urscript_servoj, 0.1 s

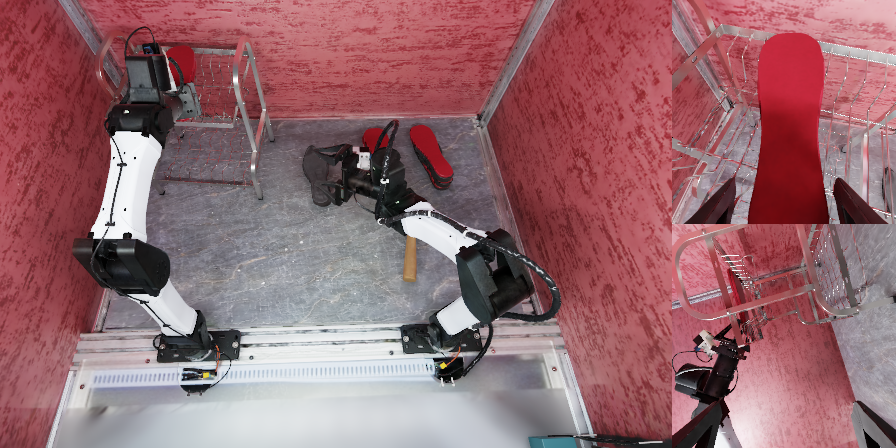R joints 28 88 53 26 -33 99, 362 -9 255, 48 87 -15, -28 -1 -96, 95. L joints -3 101 112 -45 -11 -7, 500 316 352, 82 16 -56, 19 -98 0, 68. Camera -148 -24 955, 46 -2 -89, -4 -100 1
servoj([0.4914, 1.5411, 0.9199, 0.4461, -0.5765, 1.7300]) # right
rq_move(1) # right
servoj([-0.0555, 1.7586, 1.9521, -0.7865, -0.1879, -0.1222]) # left
rq_move(73) # left

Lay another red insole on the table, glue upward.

servoj([-0.0546, 1.7682, 1.9540, -0.7874, -0.1835, -0.1190]) # left
